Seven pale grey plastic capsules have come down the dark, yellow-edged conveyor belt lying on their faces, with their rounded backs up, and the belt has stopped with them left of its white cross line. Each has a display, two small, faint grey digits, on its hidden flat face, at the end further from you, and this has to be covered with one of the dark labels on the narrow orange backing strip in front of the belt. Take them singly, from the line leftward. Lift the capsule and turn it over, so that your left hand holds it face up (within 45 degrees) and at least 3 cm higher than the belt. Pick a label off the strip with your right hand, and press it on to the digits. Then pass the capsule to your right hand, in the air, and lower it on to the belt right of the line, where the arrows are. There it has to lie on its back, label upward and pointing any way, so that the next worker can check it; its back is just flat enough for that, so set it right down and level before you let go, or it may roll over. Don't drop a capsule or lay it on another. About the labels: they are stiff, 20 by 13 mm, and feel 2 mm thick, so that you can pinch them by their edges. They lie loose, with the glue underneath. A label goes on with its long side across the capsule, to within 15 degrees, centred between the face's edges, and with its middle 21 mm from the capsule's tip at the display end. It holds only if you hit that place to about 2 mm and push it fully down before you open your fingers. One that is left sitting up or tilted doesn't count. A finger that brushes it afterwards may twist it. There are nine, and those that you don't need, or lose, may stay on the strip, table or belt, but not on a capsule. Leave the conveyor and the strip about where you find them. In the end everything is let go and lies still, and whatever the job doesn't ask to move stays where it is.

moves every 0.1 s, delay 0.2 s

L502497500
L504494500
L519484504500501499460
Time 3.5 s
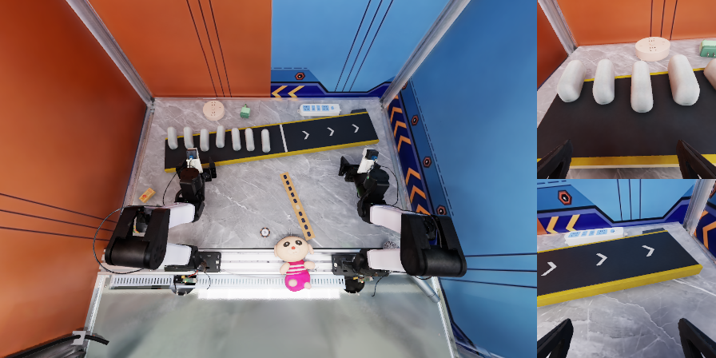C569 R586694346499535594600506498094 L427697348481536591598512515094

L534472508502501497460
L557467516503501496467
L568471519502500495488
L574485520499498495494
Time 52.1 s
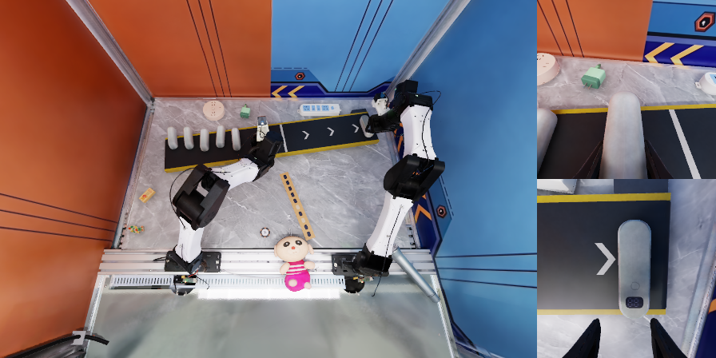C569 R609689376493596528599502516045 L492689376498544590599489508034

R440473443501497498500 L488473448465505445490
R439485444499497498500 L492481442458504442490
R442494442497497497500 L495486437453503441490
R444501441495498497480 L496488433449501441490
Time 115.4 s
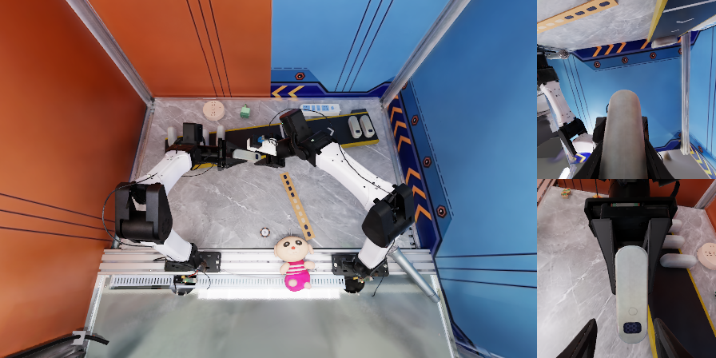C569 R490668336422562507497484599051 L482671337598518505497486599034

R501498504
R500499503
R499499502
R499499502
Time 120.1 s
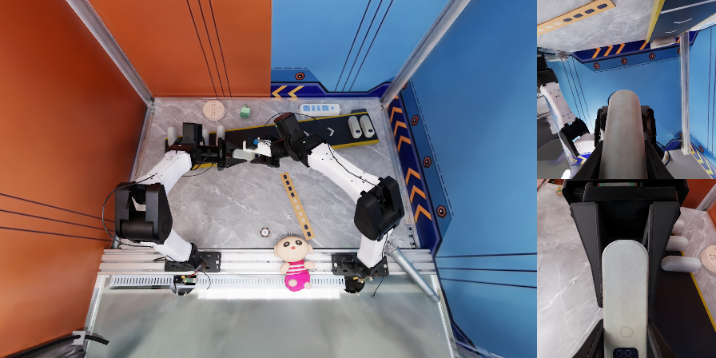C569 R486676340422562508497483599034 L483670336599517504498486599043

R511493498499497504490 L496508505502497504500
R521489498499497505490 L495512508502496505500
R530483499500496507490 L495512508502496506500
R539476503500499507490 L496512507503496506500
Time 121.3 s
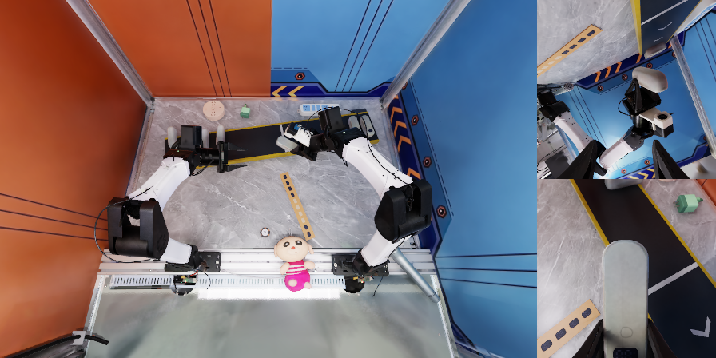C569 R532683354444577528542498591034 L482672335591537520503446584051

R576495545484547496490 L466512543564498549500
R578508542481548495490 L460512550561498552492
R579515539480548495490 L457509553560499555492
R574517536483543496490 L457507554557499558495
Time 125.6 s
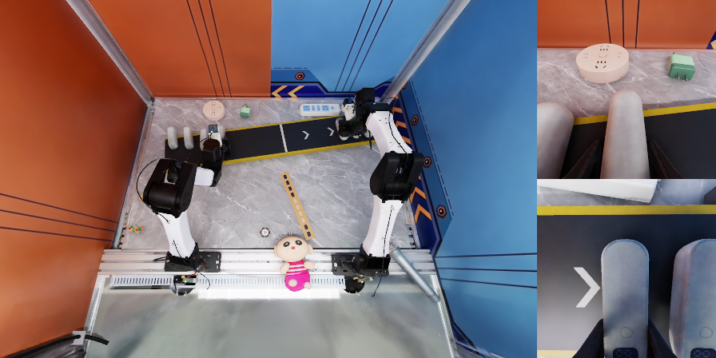C569 R583702383493595532598501517034 L446707381498538593600499503044

R503504498 L501498501
R503504498498501499514 L500499501501501500471
R502503498498501500511 L500499501501501500471
R502503498498501500510 L500500500500500500481
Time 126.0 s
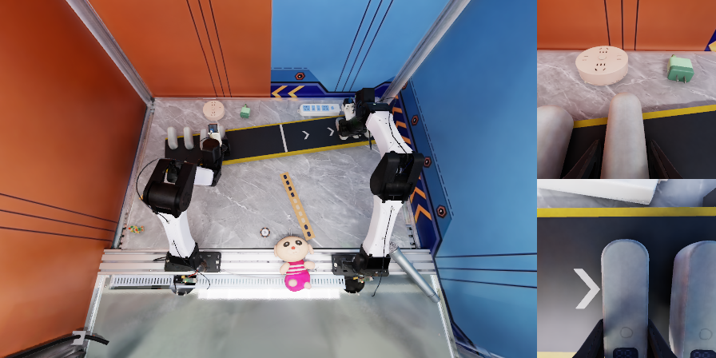C569 R583702383493594532598501517035 L446707381499537593600499501034

R501503498 L500500500500500500481
R500503498 L500500500500500500481
R500503498
R500500497 L500496500
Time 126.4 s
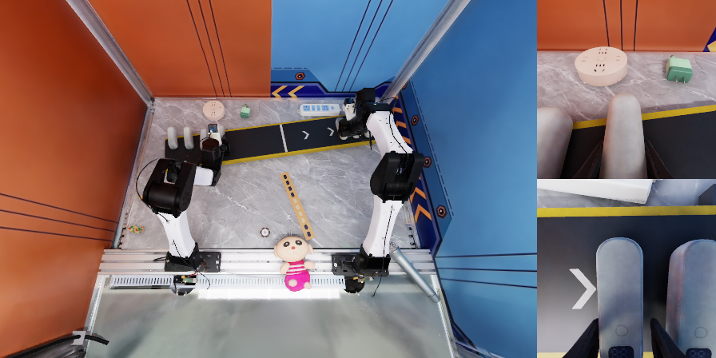C569 R584703383494595532599501516045 L446707381499537593600499501034

R500496497 L500492500
R500481493 L500479500
R501468490 L500465500
R501457489 L503451496
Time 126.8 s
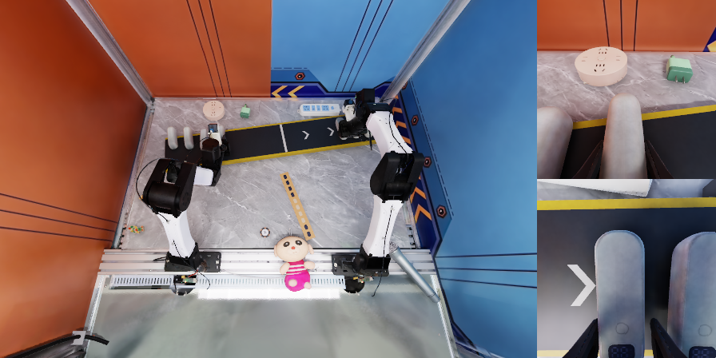C569 R584704381494596528599501516045 L446706381499538593600499501034

R501447490504499500500 L506440494502500498490
R497437486506499500500 L515438485500502489490
R491433481507499500500 L522445477496504480490
R474438464505499500500 L531455465487507466490
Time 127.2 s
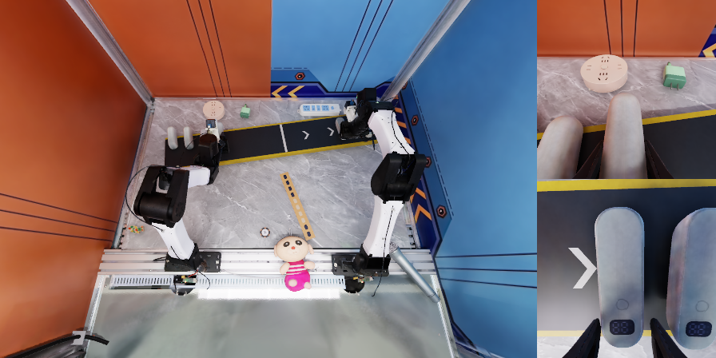C569 R585698377494597526599502516045 L446695380500539592600498501034

R458449447502498499500 L537462458479510454490
R440468434497496499500 L541471452470509446490
R431480433495494499500 L545474449464509441490
R433492435493495498500 L545479445457506440490
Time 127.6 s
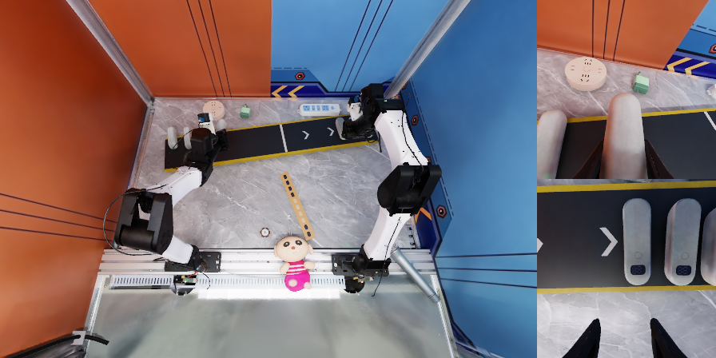C569 R576684363495596526598501517045 L456682370522546586593463496034

R438501435491496497500 L545482441452504440490
R440509436490496497480 L546484438447503441490
R441513436490496497480 L546483436444502442490
R443520438490496497488 L542482441440501445490
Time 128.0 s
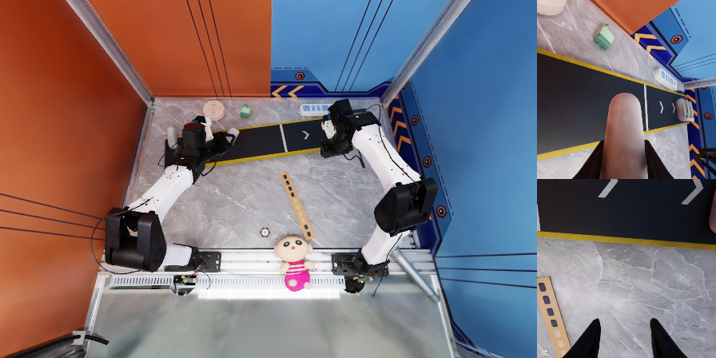C569 R550688340496599513596501528031 L470679354558556560553419524034

R444525441490497497500 L537480447438501447490
R451533449492498498500 L528479460435502450490
R457540456493499499500 L520482471432503452490
R471541470495501500500 L513486479434505458490
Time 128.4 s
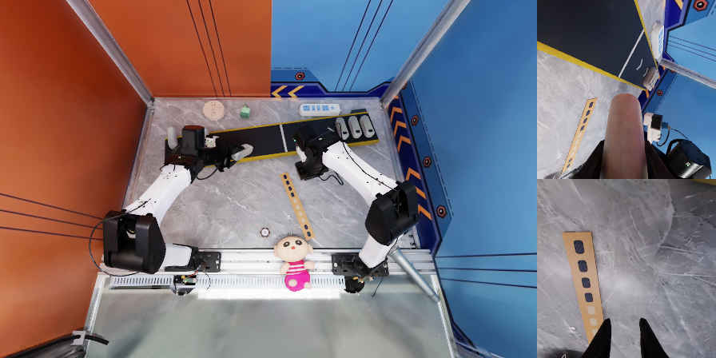C569 R534695323499600502594500535026 L479676342581548535517424563034

R480536482497502501500 L510485480439506462490
R487520494 L508481481454507471490
R491507499501501503500 L507480483467506478490
R494501500 L505480486479505485490
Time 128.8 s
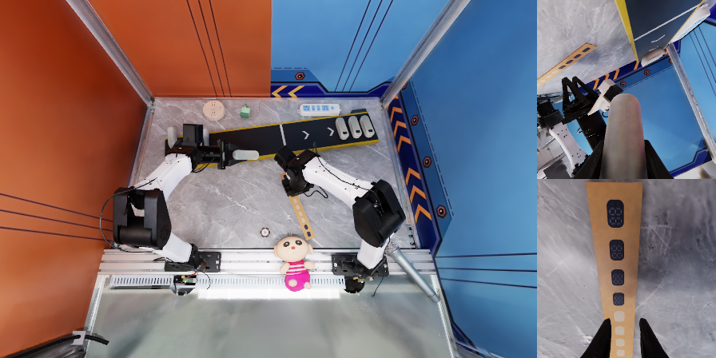C569 R528708315502600497594499535026 L482677340595530513497467595034

R496500498 L503483488486504490490
R497500497 L502486490490504493490
R497500496 L502488492492503494490
R498500496 L501490492493503495490
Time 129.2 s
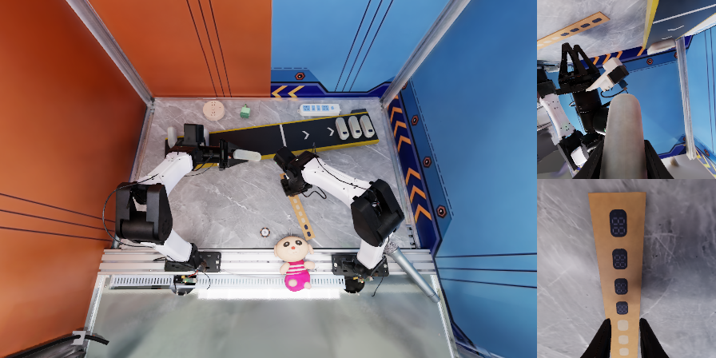C569 R527708316500600499594500534026 L483674338597523508496479598034

R498500497 L501492491493503495490
R499500497 L501493492494502496490
L501494494496502497490
L501496497
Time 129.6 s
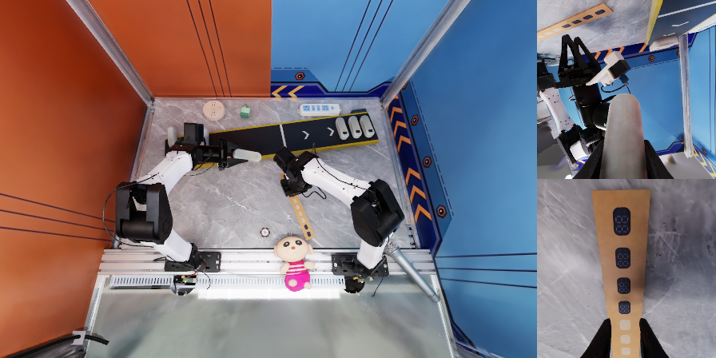C569 R526708315500600498594501534026 L483672337598520506498484599034

L500497498
hold
hold
hold
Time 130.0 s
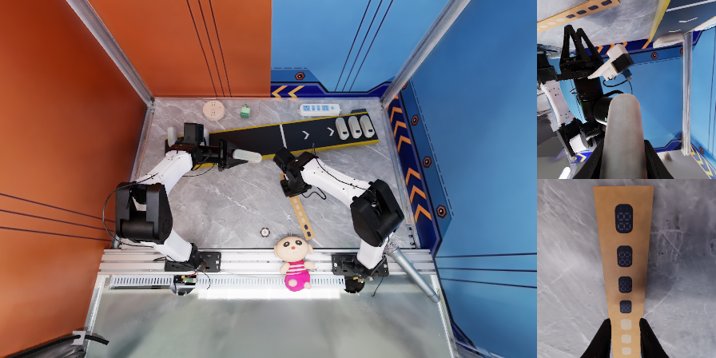C569 R526708315500600498594501534026 L483671336598518504498486599034

hold
hold
R500502500
R500504500
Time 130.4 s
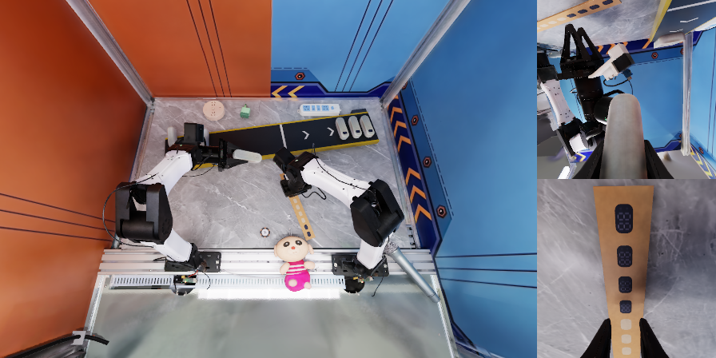C569 R526708315500600498594501534026 L483671336598518504498486599034

R500509500
R499514500
R499514501
R499513502
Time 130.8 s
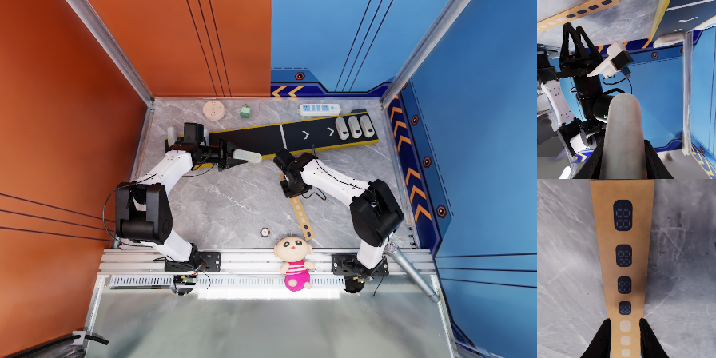C569 R527710314500600498594501534026 L483671336598518504498486599034

R498511503
R499511502
R499510501
R500509501
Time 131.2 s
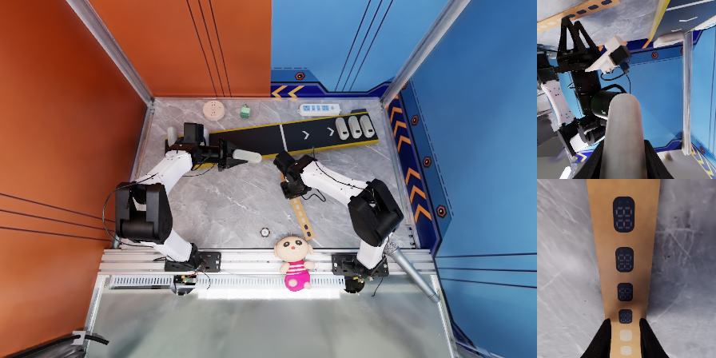C569 R526712315499600498594501535026 L483671336598518504498486599034

R500507501
R500506501
R500506500
R501506500
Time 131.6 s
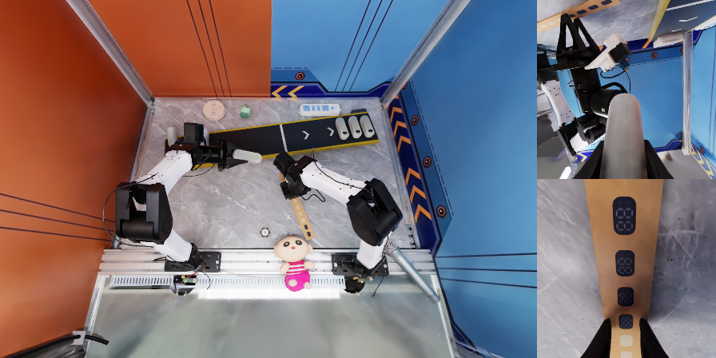C569 R526713315499600499594501535025 L483671336598518504498486599034

R501505500
R501503500
R501504500500500499492
R501504499500500499492
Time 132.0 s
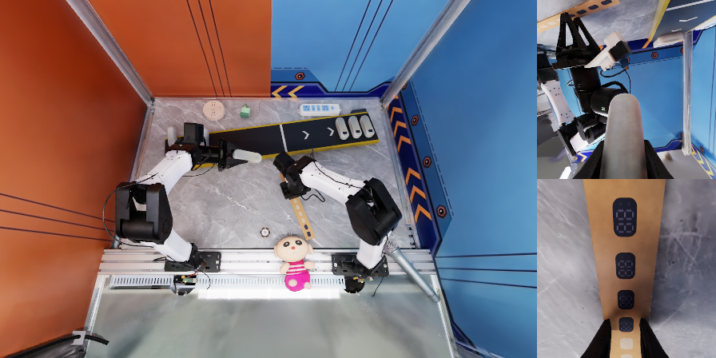C569 R526714315499600498594501535025 L483671336598518504498486599034

R501504499499500499492
R501504499
R501504498499500499494
R501504499
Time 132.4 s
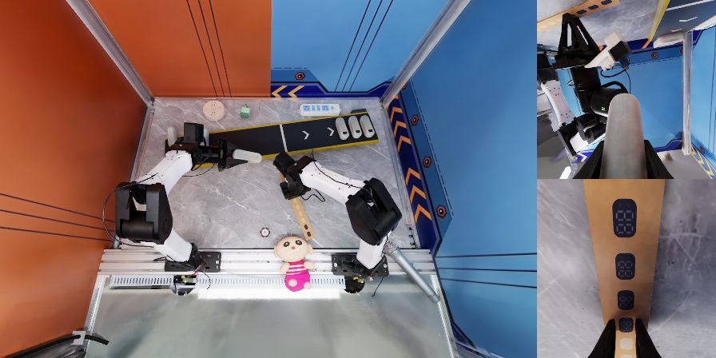C569 R526714315499600499594501535016 L483671336598518504498486599034

R501504499499500499494
R501504498
R501504498499500499495
R501504498
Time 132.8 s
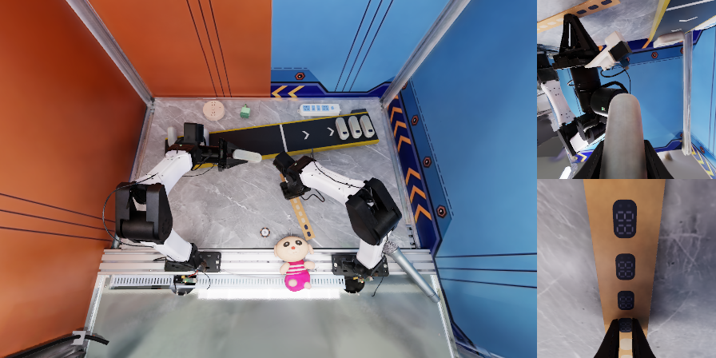C569 R526714315499600499594501535011 L483671336598518504498486599034

R501504498
R501504498
R501504498
R501499498
R502495498
R502484498
R501473498
R497455502500502504490
R490438509502504510490
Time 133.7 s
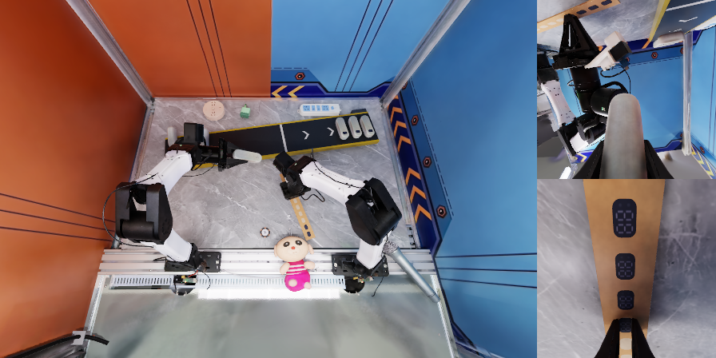C569 R527713314501600497594500534011 L483671336598518504498486599034

R480419520505509521504
R473403526506513530500
R465395533507517536490
R458395535507518540490
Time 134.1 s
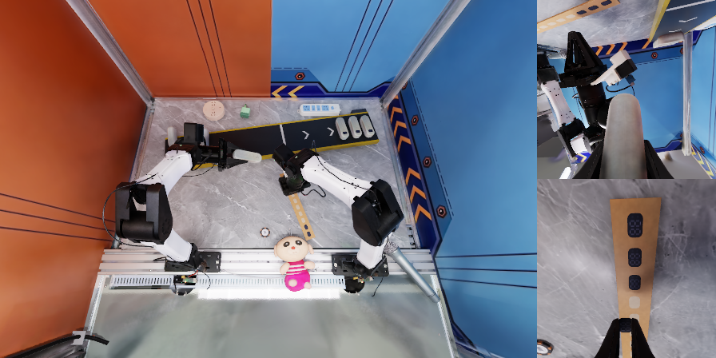C569 R522699318489599498595511529011 L483671336598518504498486599034

R449406534506515536504
R443414533504513532500
R443440528503509524490
R450471520501506515490
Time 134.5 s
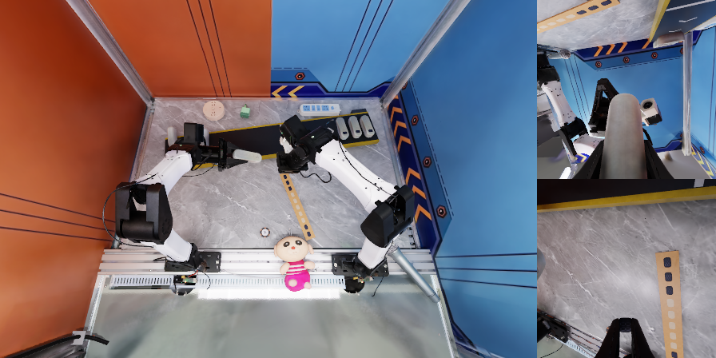C569 R508674331457590509590542514011 L483671336598518504498486599034

R467492505498503508504
R480492503500501505500
R491481505504501506490
R495472507506501507490
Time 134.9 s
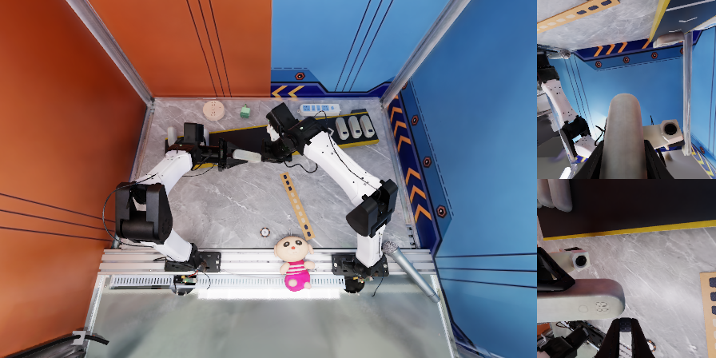C569 R496675334451587506587548508011 L483671336598518504498486599034

R496471508507501507504
R496471507507500507500
R496471507507500507490
R496471507507500507490
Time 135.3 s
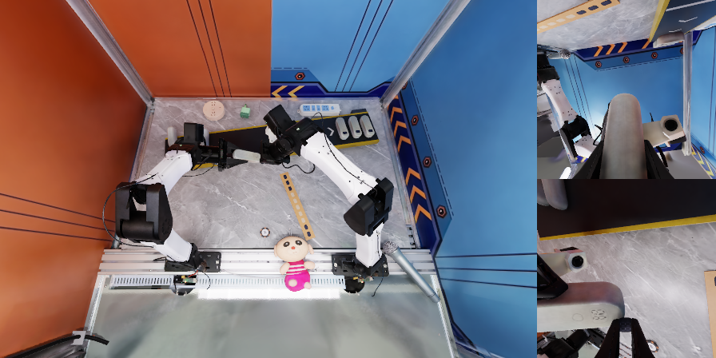C569 R496675334451587507587548507011 L483671336598518504498486599034

R497472506506500506504
R498475504505500505500
R499480501504500504490
R500485500503500503490 L502501498
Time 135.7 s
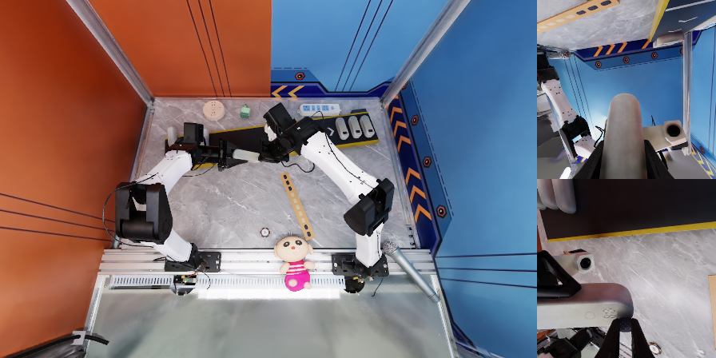C569 R494672335448585509586551509011 L483671337598518505498485599034

R500492501502500501504 L502501498
L501501498
R501506500499500499490
R502508500
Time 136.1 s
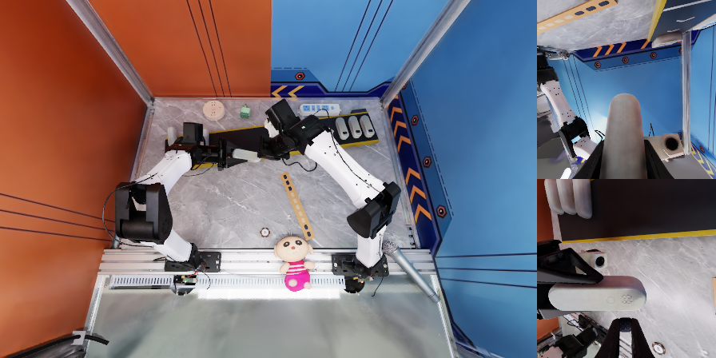C569 R494666335445583512583554511011 L483671337598518505498485599034

R502509500498500498504
R502509500
R502508499498500498490
R501508499
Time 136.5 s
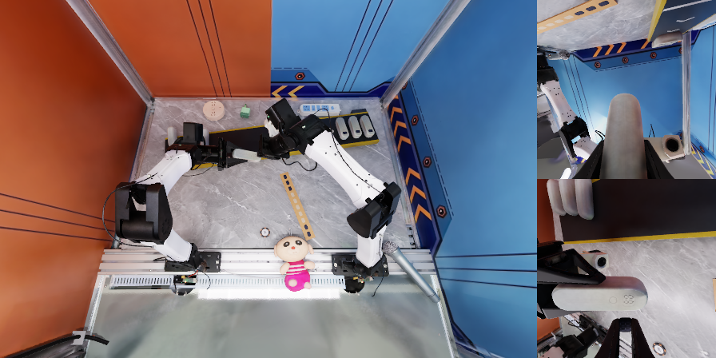C569 R494666335445583513583554511011 L483671337598518505498485599034

R501508499498500498504
R501508499
R501509500498500498490
R500509500
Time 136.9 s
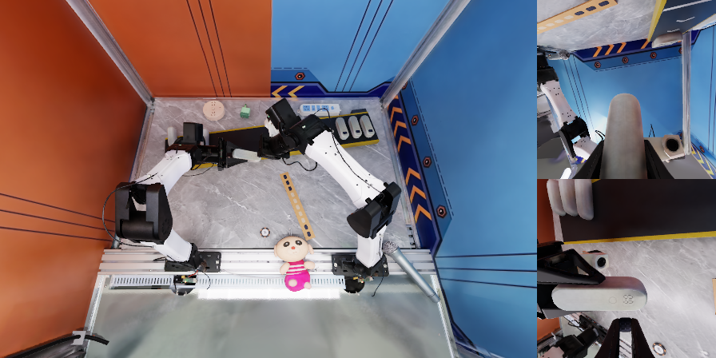C569 R494666335445583512584554511011 L483671337598518505498485599034

R498511503
R496512504500500499504
R496511504
R496509504501500500490
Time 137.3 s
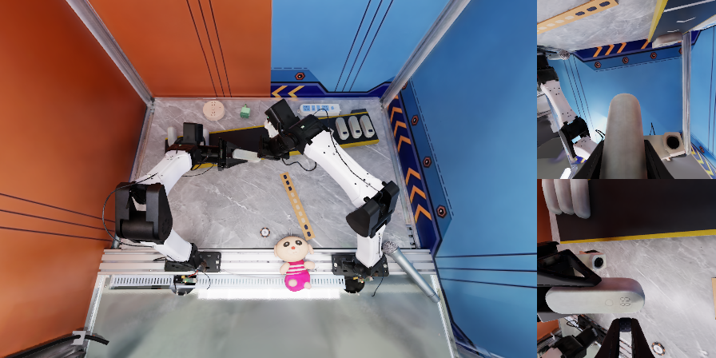C569 R494669336446584511584553510011 L483671336598519505498485599034

R496506504
R496504504501500500504
R496503504
R497503503501500500490
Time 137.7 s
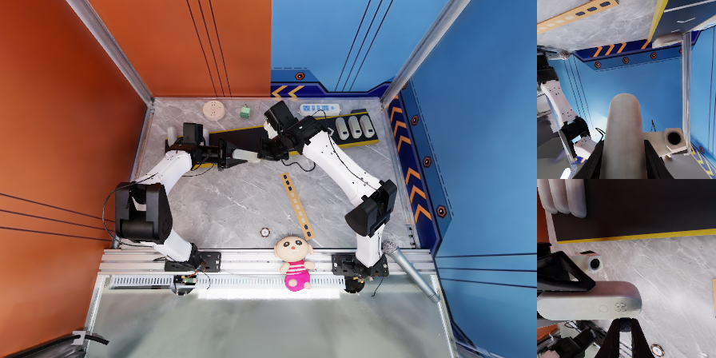C569 R494670336446584511584553510011 L483671336598519505498485599034

R497501503
R497499503502500501504
R497500503
R498500503501500500490
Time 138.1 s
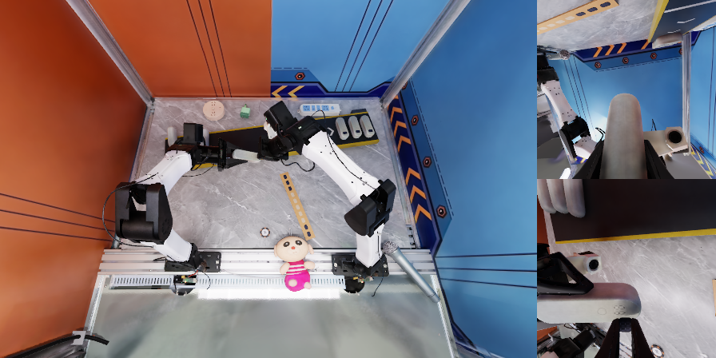C569 R493671336446584511584553510011 L483672336598519505498485599034

R499501502
R500501501500500500504
hold
R500499500500500500490
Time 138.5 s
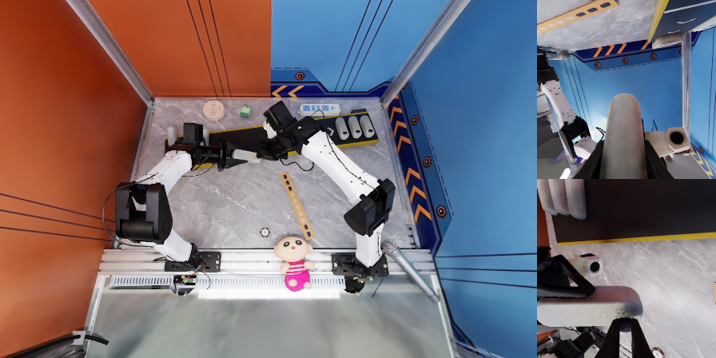C569 R493671337446583511584553510011 L483672336598519505498485599034

hold
R500499499500500500504
R500498499
R499498499500500500490
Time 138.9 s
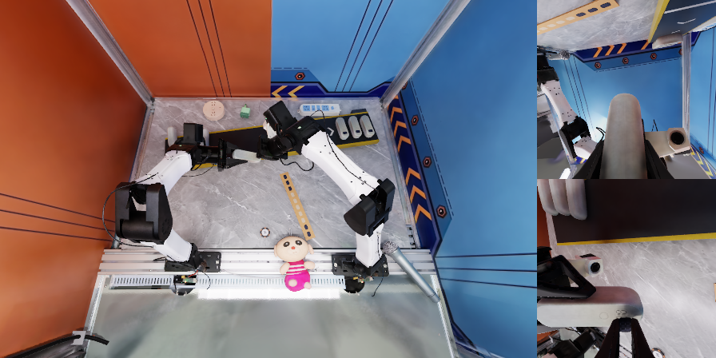C569 R493671337446583511584553510011 L483672336598519505498485599034

R499497499
R500497499500500500504
R500498499
R501499499500501500490
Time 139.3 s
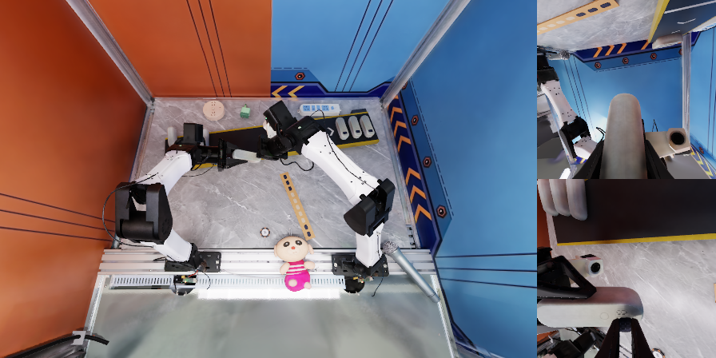C569 R493671337446583512584553510011 L483672336598519505498485599034

hold
R500499498499500500504
R500499498
R500499498499500500490
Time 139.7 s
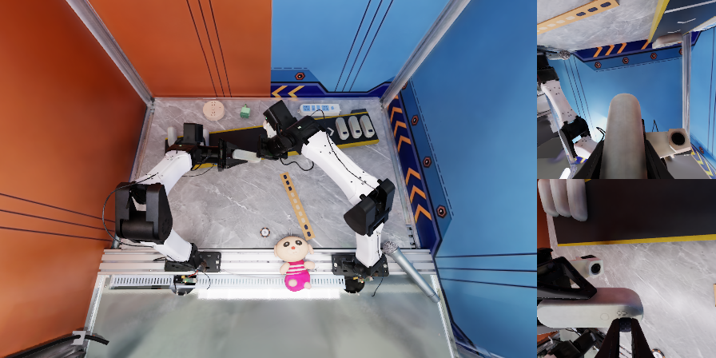C569 R493671337446583512584553510011 L483672336598519505498485599034

R500498499
R500498499500500500504
hold
R499499500500500500490
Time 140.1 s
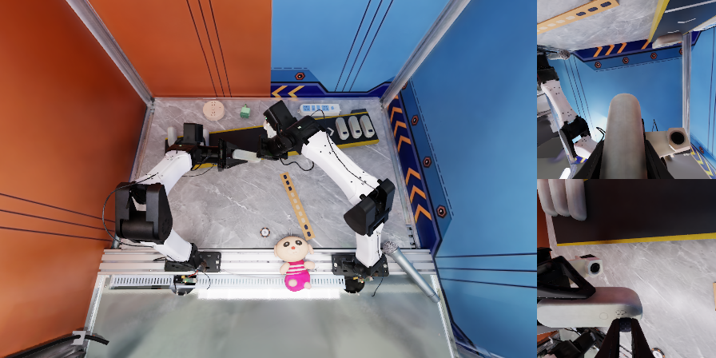C569 R493671337446584512584553510011 L483672336598519505498486599034

hold
R499499500500500500504
hold
R500502499500500500490
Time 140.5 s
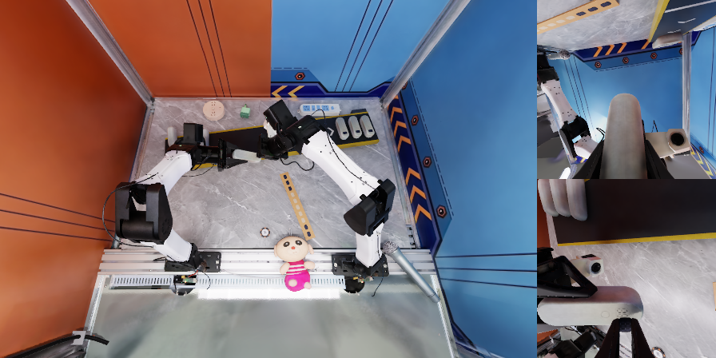C569 R493670337446583512584553510011 L483672336598519505498486599034

R499502499
R499501499500500500504
R498501498
R498501498500500500490
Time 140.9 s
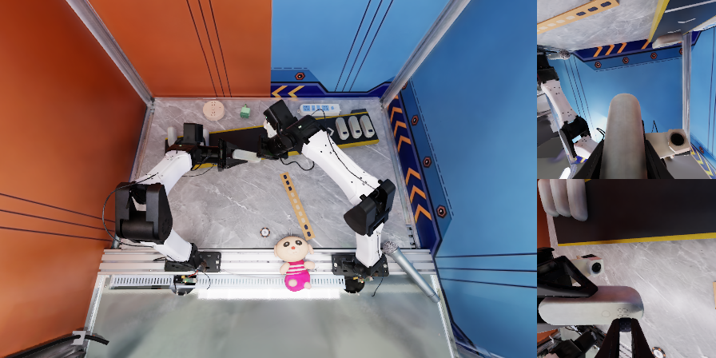C569 R493670337446584512584553510011 L483672336598519505498486599034

R498501498
R499501499500500500504
hold
R500501500501500500490
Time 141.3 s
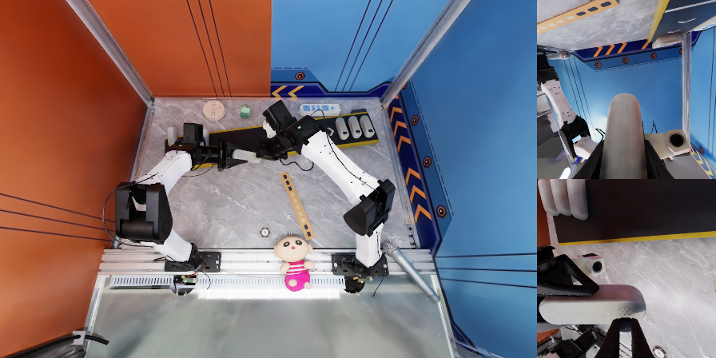C569 R492670336446584511584553509011 L483672336598519505498486599034

R501502500
R501503501501500500504
R499502501
R500504501500500500490
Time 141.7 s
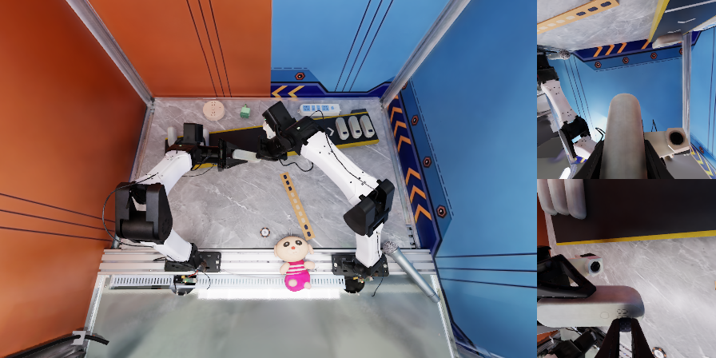C569 R492671336446583511584553510011 L483672336598519505498486599034

R498507501
R496509502500500500504
R495512502 L501499501
R494513503500500499490 L501498501
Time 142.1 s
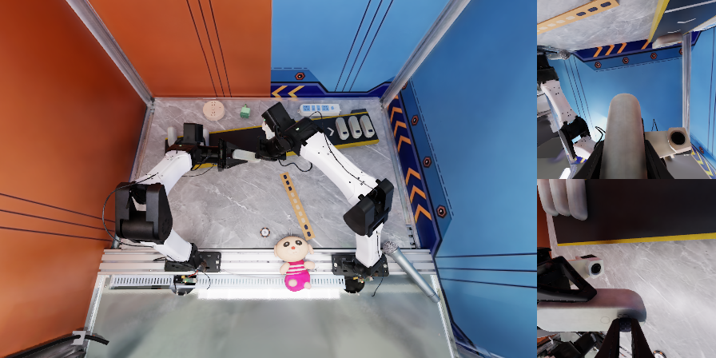C569 R491672337446583512584553510011 L483672336598519505498486599034

R495512502 L502496500
R496512502499500499504 L503494500
R496511502 L503494500
R496511502499500499490 L503494500
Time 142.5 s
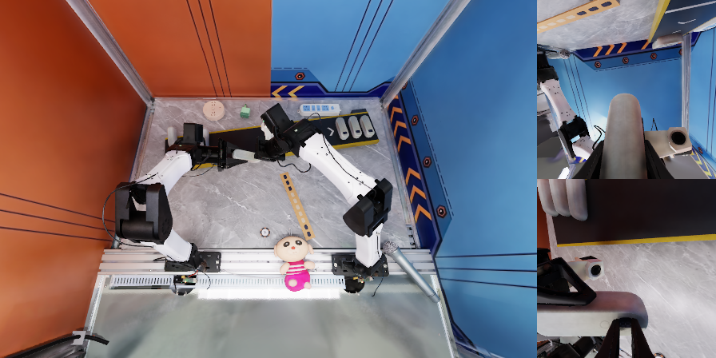C569 R491673337446583513584553510011 L483672336598519505497487599034

R497509501 L502496500
R498507500498500499504 L501497499
R500503499 L500498499
R501500498498499499490 L500499499
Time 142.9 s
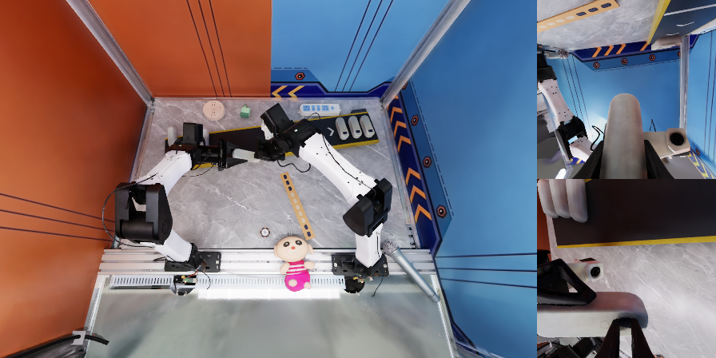C569 R491673337446583513584553510011 L483672337598520506497488599034

R501500498
R501500498499499499504
R501501498
R501500498499499500490
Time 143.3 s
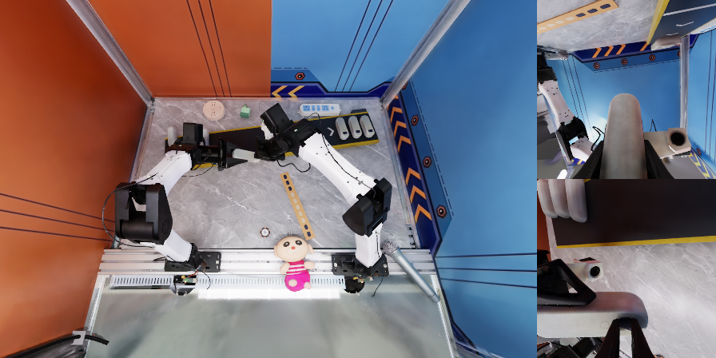C569 R491673337446583513584553510011 L483672337598520506497487599034

R501500498
R501501498499499500504
R501500498
R501500498499499500490
